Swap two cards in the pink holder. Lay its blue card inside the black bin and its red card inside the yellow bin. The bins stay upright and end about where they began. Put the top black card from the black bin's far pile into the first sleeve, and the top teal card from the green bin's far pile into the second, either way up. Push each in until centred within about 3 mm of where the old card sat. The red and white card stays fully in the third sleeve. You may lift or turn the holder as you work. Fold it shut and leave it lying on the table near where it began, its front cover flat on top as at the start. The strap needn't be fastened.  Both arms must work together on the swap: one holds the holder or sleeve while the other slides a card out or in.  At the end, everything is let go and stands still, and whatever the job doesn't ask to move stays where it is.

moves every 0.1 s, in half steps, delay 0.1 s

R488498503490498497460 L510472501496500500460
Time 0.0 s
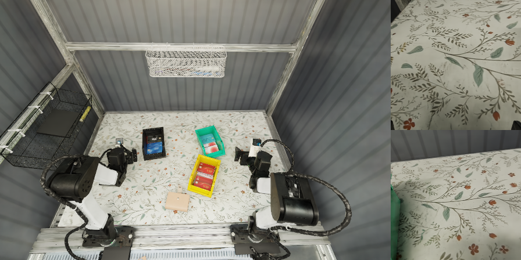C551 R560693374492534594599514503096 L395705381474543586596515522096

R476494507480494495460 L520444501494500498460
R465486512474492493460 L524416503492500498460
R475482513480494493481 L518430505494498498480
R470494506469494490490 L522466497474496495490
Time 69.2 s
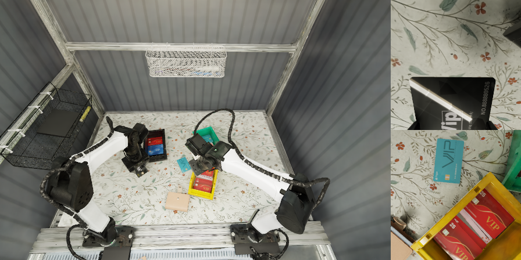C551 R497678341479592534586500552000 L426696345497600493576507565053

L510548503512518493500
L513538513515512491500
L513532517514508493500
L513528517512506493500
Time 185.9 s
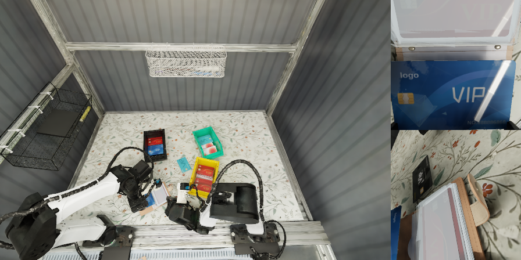C551 R461712318439546565571567520000 L431708313501600500546500411084

R508516496498498492500 L488496491496502504500
R510516497498498492500 L490496495
R510516497498498492500 L494496498
R508516496498498492500 L496496500
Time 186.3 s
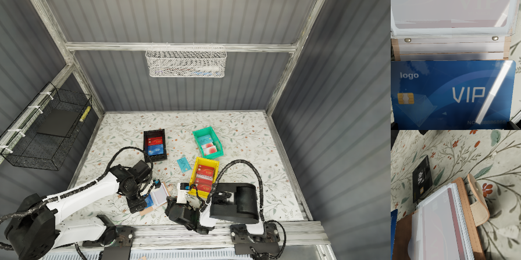C551 R461712318439546565571567520000 L430707312499600498546499411084

R510516497498498492500 L498496502
R508516496498498492500 L500496502
R508516496498498492500 L500496504
R508516496498498492500
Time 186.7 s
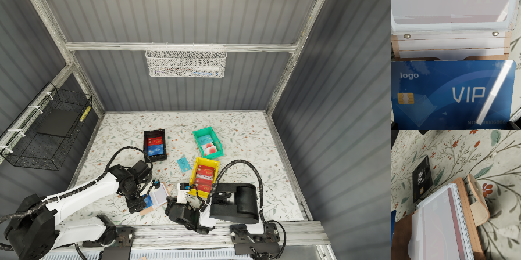C551 R461712318439546565571567520000 L430707312499600498545498411084

R510516497498498492500
R508516496498498492500
R510516497498498492500
R508512496498498492500 L501474512
R506510496498498492500 L503446524502502500500
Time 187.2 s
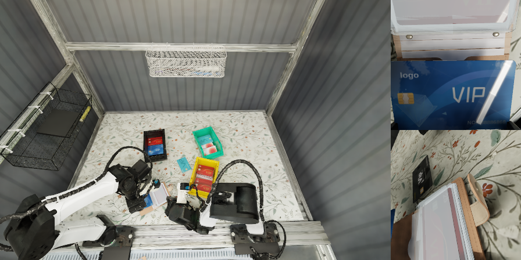C551 R461712318439546565571567520000 L430707312499600498545499411084

R504508498498498492500 L504424536
R504508498498498492500 L499448520
R504506496498498492500 L492474528496508508500
R502502498496498492500 L490492541493512510500
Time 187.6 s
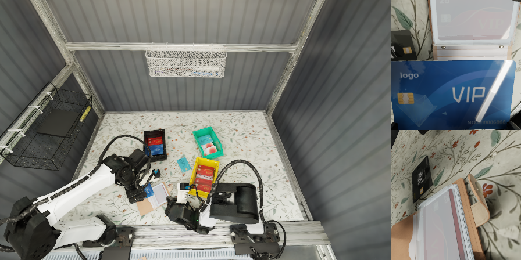C551 R461712318439546565572567520000 L432695319502600503545502411084

R500500498496498492500 L496488568498514508500
R500500498498498494500 L501490556502512504500
R502496496498502496500 L503494558504514504500
R502492496498508496500 L502500566502516504500
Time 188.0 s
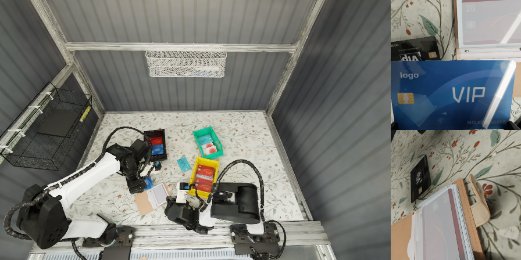C551 R460712318440547565573566519000 L431693328499600503542503409084

R504488496498512496500 L505502586504516504500
R506488498498512498500 L504504566504514502500
R500482494498510500500 L506504566506514500500
R495476490500510502500 L508502573506514500500
